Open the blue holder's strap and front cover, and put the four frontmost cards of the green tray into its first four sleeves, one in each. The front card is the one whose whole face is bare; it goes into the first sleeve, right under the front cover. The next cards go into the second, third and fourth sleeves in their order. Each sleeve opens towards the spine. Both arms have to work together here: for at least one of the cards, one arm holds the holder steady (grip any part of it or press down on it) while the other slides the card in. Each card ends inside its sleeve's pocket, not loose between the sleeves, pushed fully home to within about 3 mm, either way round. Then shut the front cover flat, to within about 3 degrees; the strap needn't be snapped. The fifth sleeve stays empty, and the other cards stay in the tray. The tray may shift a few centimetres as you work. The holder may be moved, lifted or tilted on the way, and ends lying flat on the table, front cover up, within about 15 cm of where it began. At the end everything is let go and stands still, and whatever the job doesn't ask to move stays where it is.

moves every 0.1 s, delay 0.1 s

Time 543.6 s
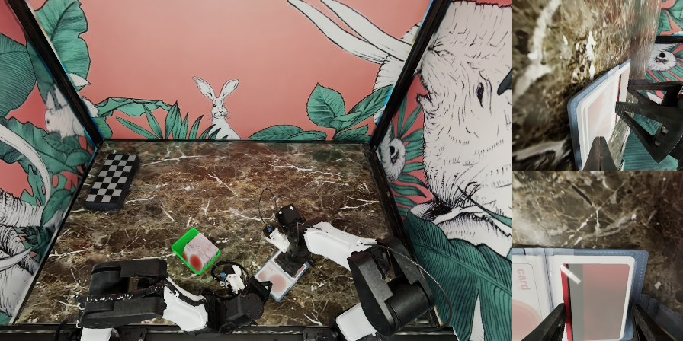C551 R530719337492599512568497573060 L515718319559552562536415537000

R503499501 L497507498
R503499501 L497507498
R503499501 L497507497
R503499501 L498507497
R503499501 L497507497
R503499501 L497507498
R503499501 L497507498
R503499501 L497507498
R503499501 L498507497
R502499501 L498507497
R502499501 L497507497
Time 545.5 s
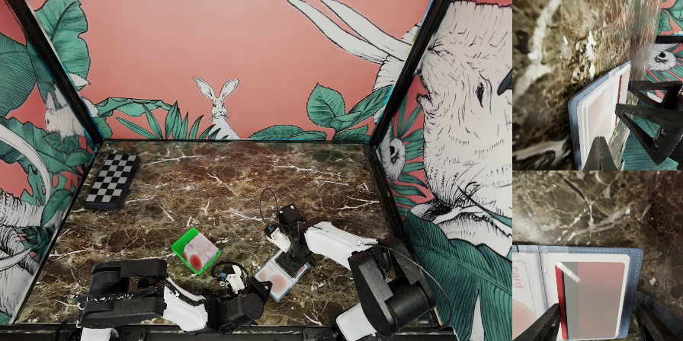C551 R532719337495599512569495573070 L515718319559552562536415537000

R494494498 L497507498
R493490499 L498507497
R494486501499501503500 L498507497
R494483503497501505500 L497507497
R498485508493501510471 L497507498
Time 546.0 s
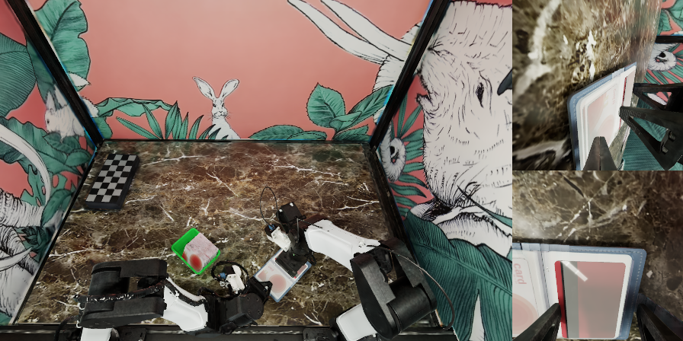C551 R532716337496599510570496571070 L515718318559552561536415537000

R501487512489501516471 L497507498
R502493514486499519464 L498504499
R494500508481496525466 L503494502
R490509503479494527460 L503494501
R489513502479495528460 L503494502
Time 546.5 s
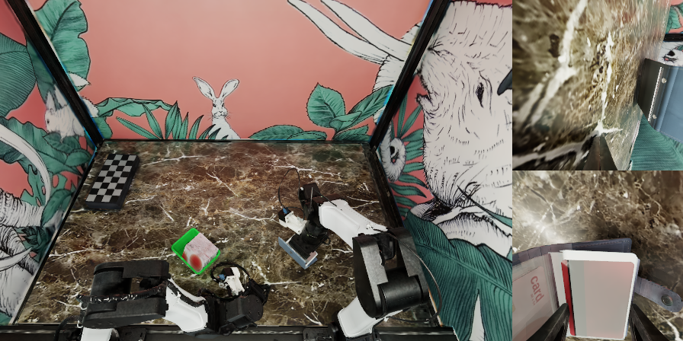C551 R539712344482598494572517567055 L513722317558555560540417538000

R490517503481496526460 L503494502
R492519505483497524490 L503494502
R492518506489499518490 L503494501
R489514504493499515490 L503493501
R485513501496500512460 L503487502
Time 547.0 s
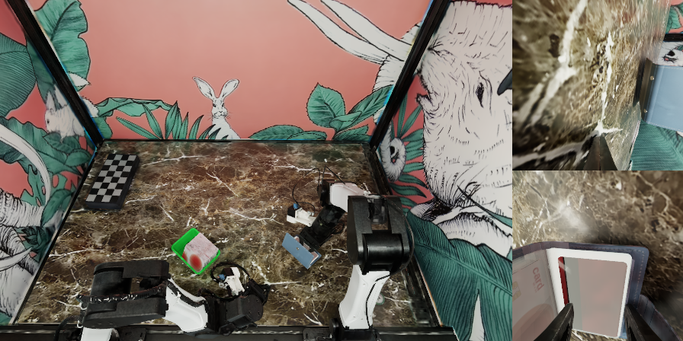C551 R543718346465590475566542562016 L513722317558555560540417538000

R481512499497500512484 L503481501
R480507501499501511490 L502473499501500497514
R479505500499501511500 L502466497501500497506
R479505499498501511500 L503464490501502495526
R479505499498501511500 L505465486502502493521
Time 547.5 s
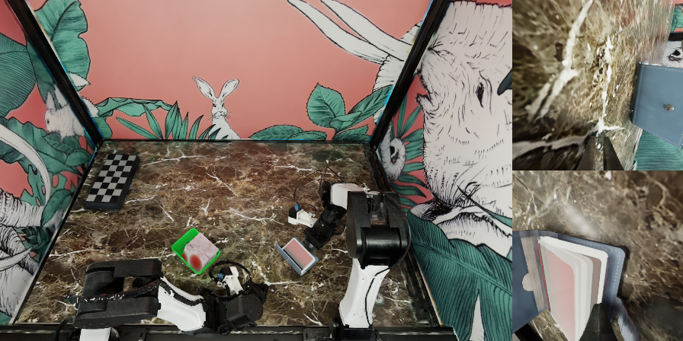C551 R544719346465590474564544563000 L511720316555560558545420539013

R479505499498501511500 L508466484502503491515
R479505499498502511500 L509475485502502491508
R480505500498502510500 L511478490502501489508
R480505500499502510500 L512480492501501489505
R480505500499502510500 L512485493501502490500
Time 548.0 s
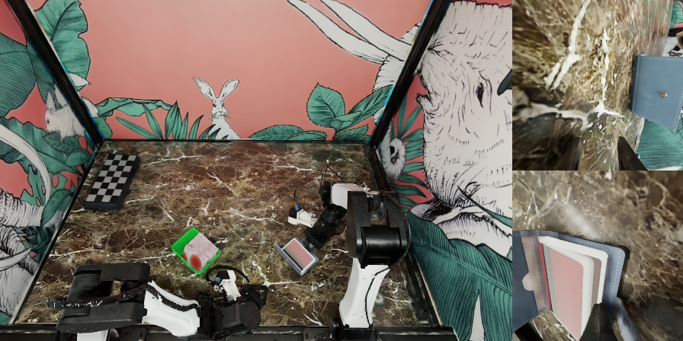C551 R544719346464590474564544563000 L510718312556559558546419537034

R480505500499502510500 L513488494500502490500
R480505500499502510500 L513490495500502491500
R480505500499502510500 L514492495500502491500
R480505500499502510500 L514493495500502492500
R480505500499502510500 L513494495499502493500
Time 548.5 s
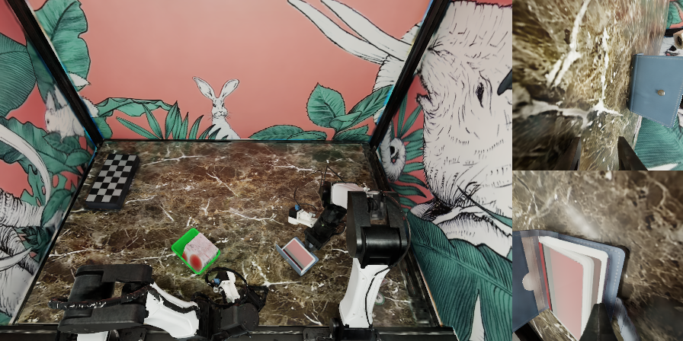C551 R544719346464590474564544563000 L510718312558557559544418536034

R480505500499502510500 L511494495499502494500
R480505500499502510500 L510495495499502494500
R480505500499502510500 L510495495499502494500
R480505500499502510500 L510495495499502495500
R480505500499502510500 L509495495499502495500
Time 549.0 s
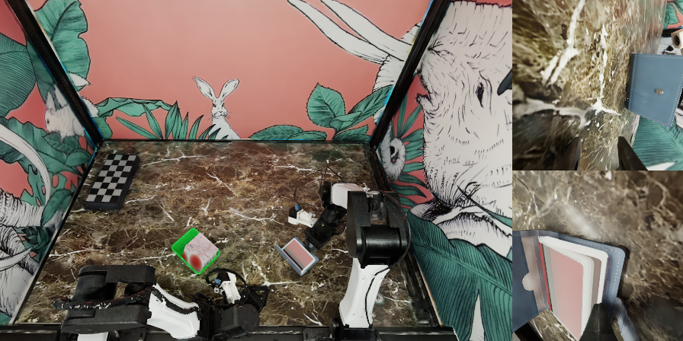C551 R544719346464590474564544563000 L511718312558556559543417536034

R480505500499502510500 L509495495499502495500
R480505500499502510500 L509495495499502495500
R480505500499502510500 L509495495499502495500
R480505500499502510500 L509494495499502495500
R480505500499502510500 L509494495499502496500
R480505500499502510500 L509495495499502496500
R480505500499502510500 L509495495499502496500
R480505500499502510500 L509495495499502496500
R480505500499502510500 L509495495499502496500
R485504500499501508500 L509490495499503495500
R490504500499501505500 L509485495498503495500
R494503500500501503500 L509481497499503496495
R498502500500500501500 L509477498499504496495
R498500501 L511473502499504495482
R499498502 L513467506500505493485
R498496502500501501500 L516461510501505491477
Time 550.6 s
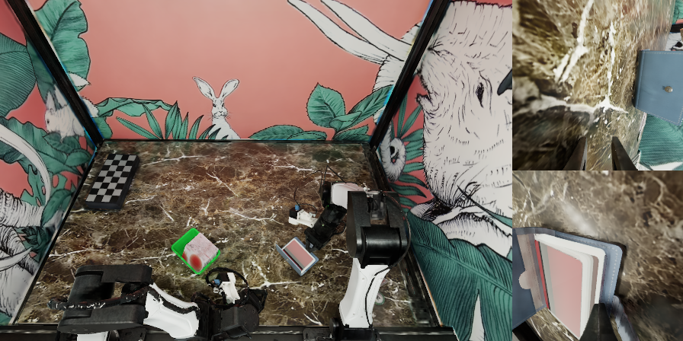C551 R545720346467591473565542564000 L509720310557562555549421537015

R494495502501501503500 L519456513502504488485
R492494501501502504500 L522451514504502485500
R490494501503503503500 L524449513505501483500
R489494502505504502500 L525449512505499482500
R489494502507505501500 L526449511506499481500
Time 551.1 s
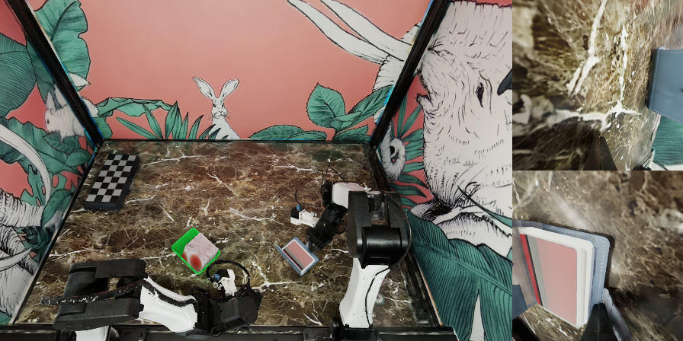C551 R547720347470592475566539565000 L507722311555567549557426537000

R489495503508506500500 L526449511506498481500
R488496503509506500500 L526449512506498481500
R486496504509505500500 L526449512506498481500
R486497505509505500500 L526450511505498480500
R486497506510506500500 L526454509505498481500
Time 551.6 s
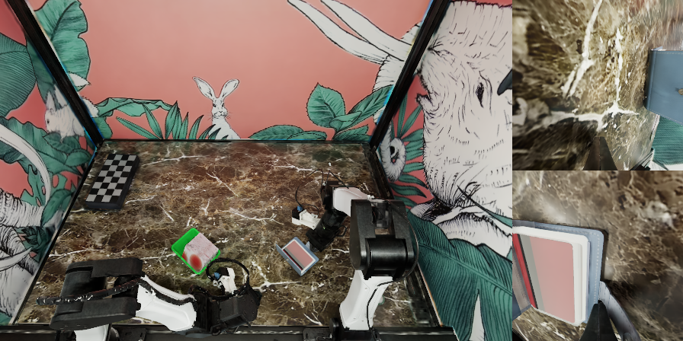C551 R548719347476596485571527565000 L508718312557565550555425536000

R487497505510506500500 L522464507504498484500
R487497505510506500500 L516476506503498488500
R487497506508505501500 L510485504502498491500
R487497505506504502500 L506490502501499494500
R487499504504503504500 L505493501501499496500
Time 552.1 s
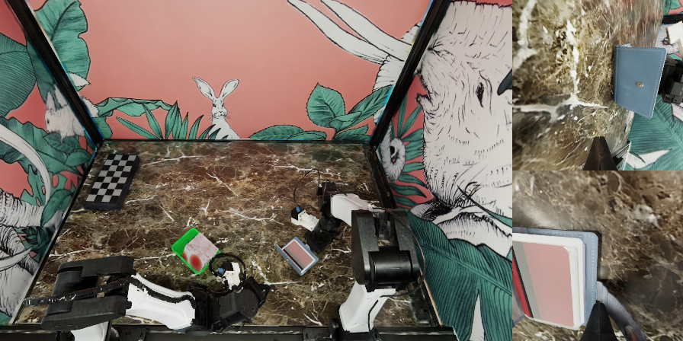C551 R548719348483598494575517564000 L513710314563556553545417534000

R486500504504502505500 L502497500
R486501503503502505500
R485501503503502506500
R484502503503501506500
R484503503503501506500
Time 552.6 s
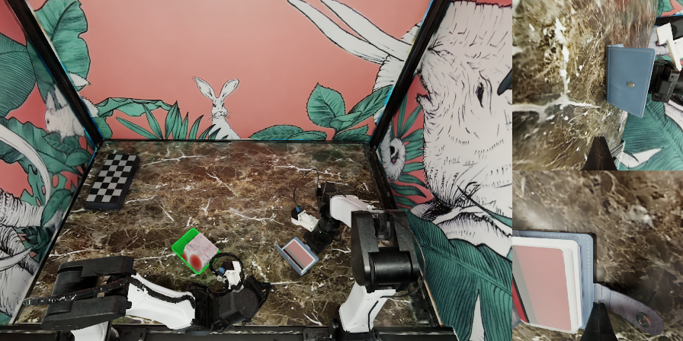C551 R548720348484599496575515564000 L514709314564554554543416534000

R484502502502501506500
R484501502502501506500
R484500502502501507500
R484500502502501507500
R484500502502501507500
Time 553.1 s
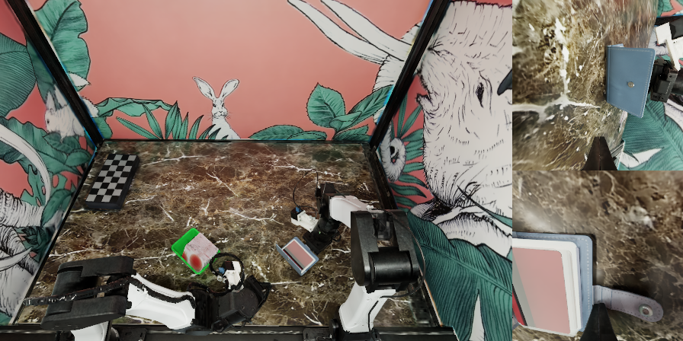C551 R548720348484599496576515564000 L514709314564554554543416534000

R485500501501501507500
R486500500501500506500
R487500500500500506500
R489500499500500506500
R492500499499500505500
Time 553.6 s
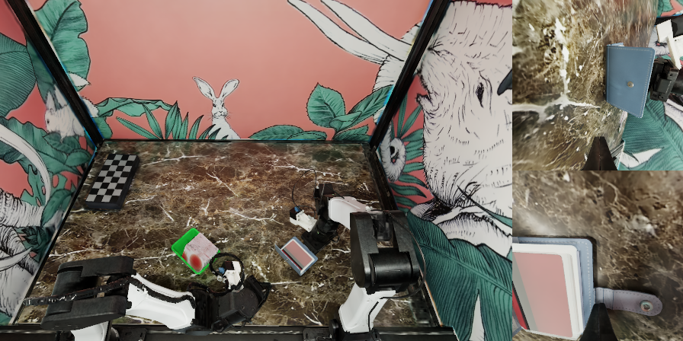C551 R546720349482598498576515563000 L514709314564554554543416534000

R495501499499500503500
R497501499
R503501499
R508501498499501497500
R509501498499501496500
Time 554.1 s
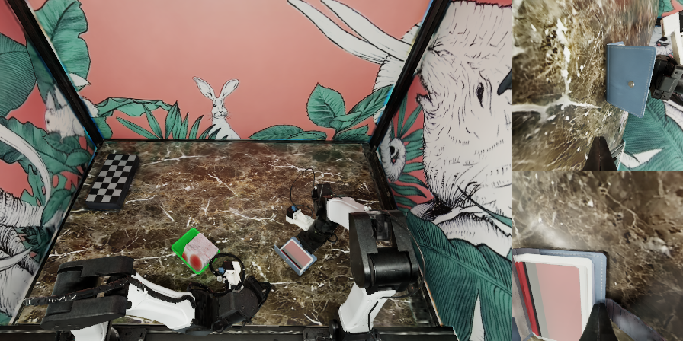C551 R542720349475597499574520564000 L514709314564555554543416534000

R508501498499500496500
R508501498499500496500
R507501498499500496500
R507501498499500496500
R506501498499500497500
R502501495499500497500 L499495501497500503514
R498501493499500497500 L497489503494499506509
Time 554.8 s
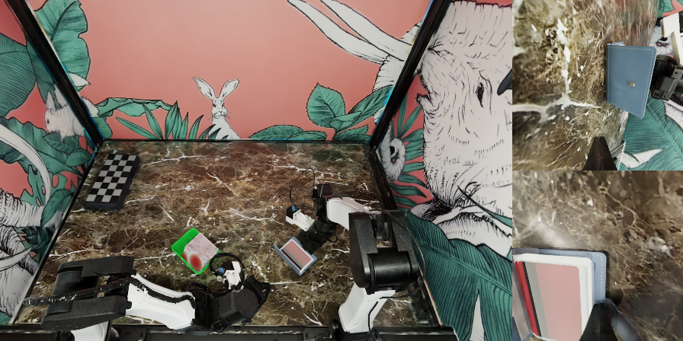C551 R542720349476597499574520564000 L513710314563556554544417534002

R494501490 L496483503492499508511
R492501488 L495479505491499508500
R488501485 L492485505490499511510
R485501484 L489493503489500514507
R482501483497499502500 L490498503488500515507
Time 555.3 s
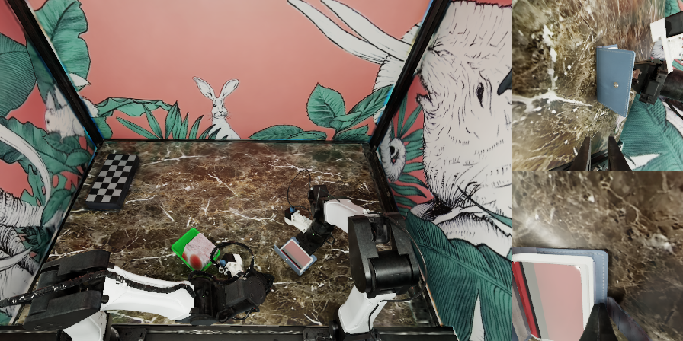C551 R542720348482598501575513564000 L514701316557565550549424542019

R479501481497499504500 L490499504488500514500
R477501480497499505500 L492499505488501514506
R475501480496499506500 L493501505488501514500
R475500481496499506500 L493504504488501514506
R476500482496499507500 L493511503489501514500
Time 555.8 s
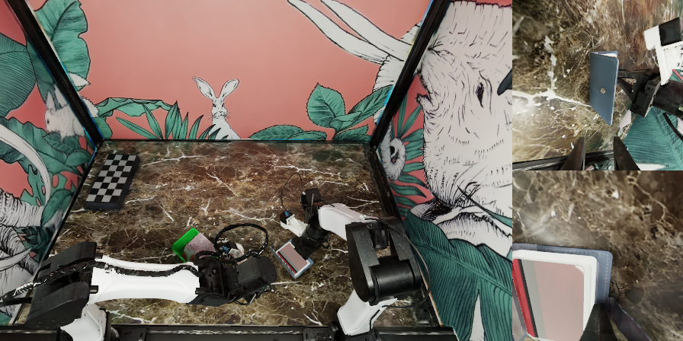C551 R539720345485599501575510565000 L515694320549576543557435550027

R476500482496499507500 L491516501489502514500
R477500483496499508500 L491517499492502512500
R477500483496499508500 L492514498494501508500
R476500483496499508500 L494512497496501506500
R477500484496499508500 L496510498497501504500
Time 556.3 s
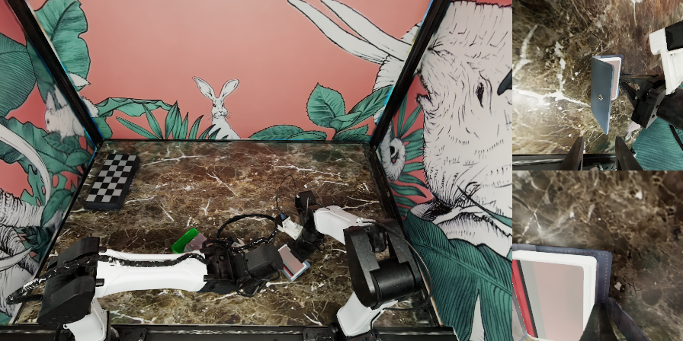C551 R536720343486599501575510565000 L513696320542583537563444554029

R480500486496499508500 L498509499497501503500
R482500487496499508500 L499508500498501503500
R483500488496499508500 L499507500498501502500
R483500488496498508500 L500505501
R483500488496498508500
